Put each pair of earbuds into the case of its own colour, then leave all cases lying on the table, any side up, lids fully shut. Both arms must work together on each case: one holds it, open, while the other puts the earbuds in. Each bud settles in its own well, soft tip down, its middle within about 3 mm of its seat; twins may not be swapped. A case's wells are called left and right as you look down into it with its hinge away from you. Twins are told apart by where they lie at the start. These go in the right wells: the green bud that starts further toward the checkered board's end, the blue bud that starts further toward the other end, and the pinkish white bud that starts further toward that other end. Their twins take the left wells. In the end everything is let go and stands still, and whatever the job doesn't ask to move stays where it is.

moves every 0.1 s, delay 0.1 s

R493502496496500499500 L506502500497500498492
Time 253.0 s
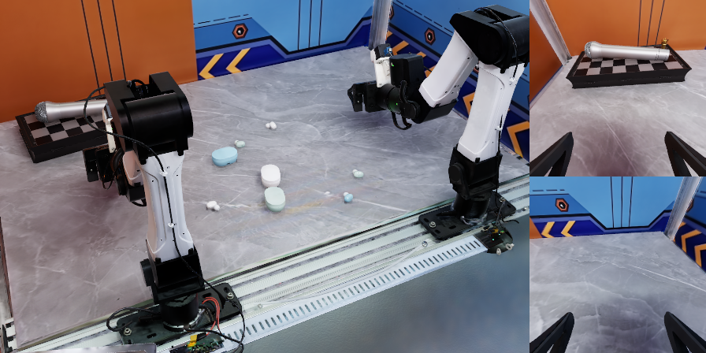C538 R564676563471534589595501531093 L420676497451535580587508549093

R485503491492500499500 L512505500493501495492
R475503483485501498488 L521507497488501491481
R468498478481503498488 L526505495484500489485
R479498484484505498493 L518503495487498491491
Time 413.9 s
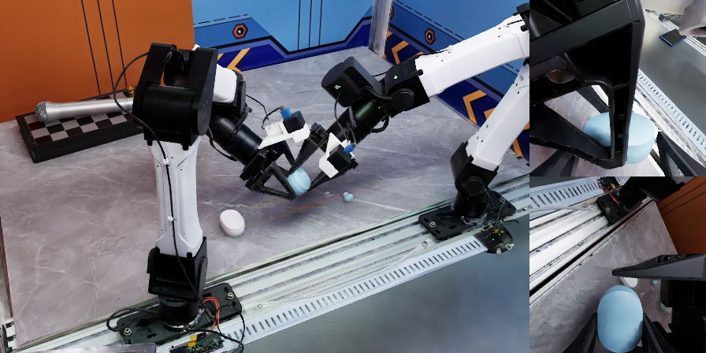C538 R516667462431565468428437529041 L515670460578556471479480404072

L500500500500500500482
L500500500500500500482
L500500500500500500482
L500500500500500500482
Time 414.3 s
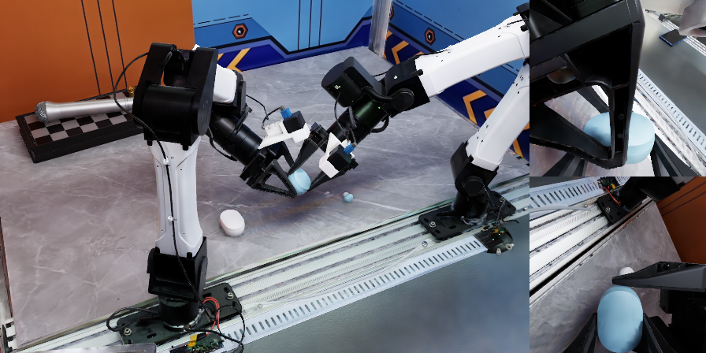C538 R516667462431565468428437529041 L515670460578556471479480404058

L500500500500500500491
L500500500500500500491
R501498500501501504500 L499499501499499498491
R501495500502502507500 L498497502499498496490
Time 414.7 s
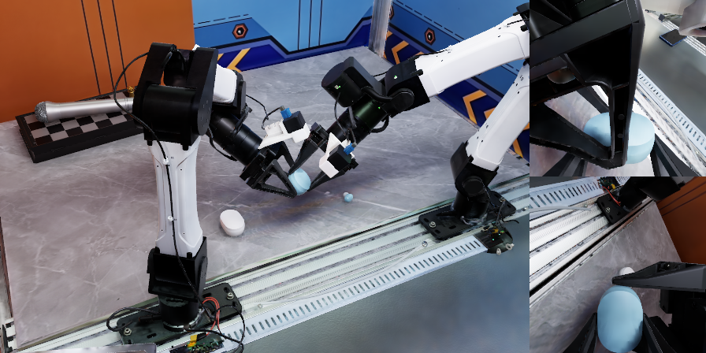C538 R516667462431565468428437529041 L515670460578556471479480404058

R502491501504504514500 L499495501498498493490
R502487501505505519500 L500492501497497489490
R502485502505505523500 L499490501496496487490
R501483501505505524500 L498490500494496485490
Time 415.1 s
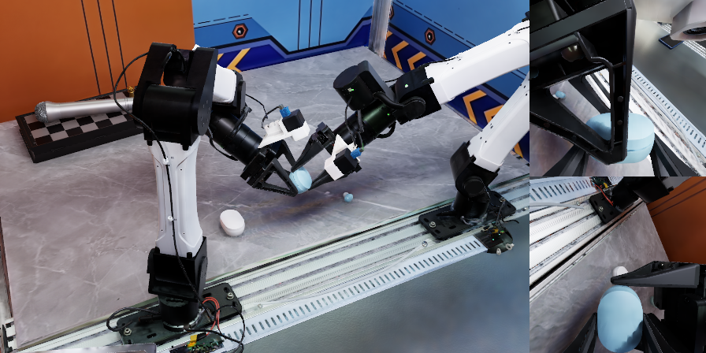C538 R517665462420554473440425528041 L516668461581552472478482404058

R501483500505505524500 L497491500493496485490
R502483500505505524500 L497492499493496485490
R502482499505505525500 L497492498492495486490
R502483499505505525500 L497492498492495487490
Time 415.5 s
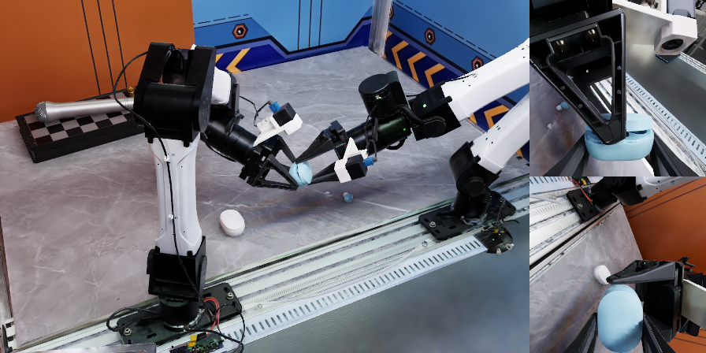C538 R518661463408533481463411525041 L516665461588539473478483404058

R501486499503504518500 L498494498493496490490
R500488500502502512500 L498495499493497493490
R499490500501501507500 L498496499494497495490
R500492500501500505500 L499498499494497496490
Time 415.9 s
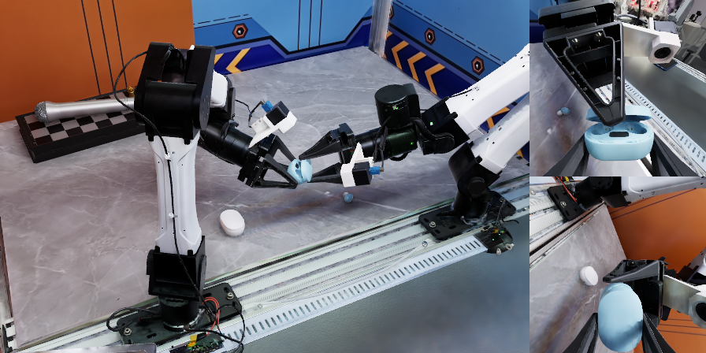C538 R518660462405525483472407524041 L516664461590534474478483404058

R500494499501500504500 L499499499494498497490
R500494499501500504500 L499500499494498497490
R500495499501500503500 L499500499495498498490
R500495499 L499500499495498499490
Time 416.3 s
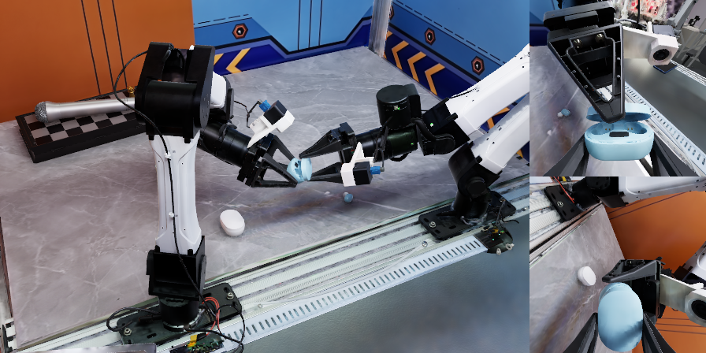C538 R518659463404523484473407524041 L516664461591531474478483404058

R500495499 L499500498496499500490
R500496499 L500500498496499501490
R500497499 L500501498496500501490
R500497499 L500502498497500502490
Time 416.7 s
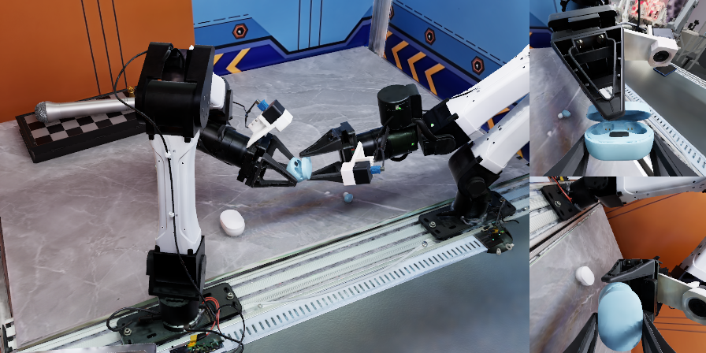C538 R518659463404523484474407525041 L516663461592530474479482404058

R499497499 L500502498497500502490
R499498499 L500502499497500502490
R499498499 L500502499497500502490
R499498499 L500502499
R499498499 L500502499
R499498499 L500502499
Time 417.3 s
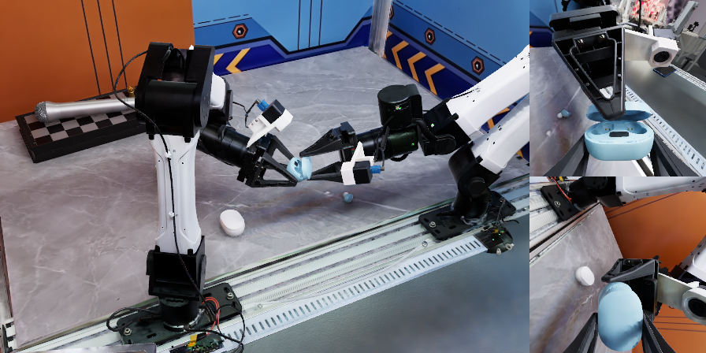C538 R518659463404522484474407525041 L516663461592529474480481404058

R499498499 L500502499
R499498499 L500502499
R499498499501499501516 L500502499
R499498499501499501516 L499502499
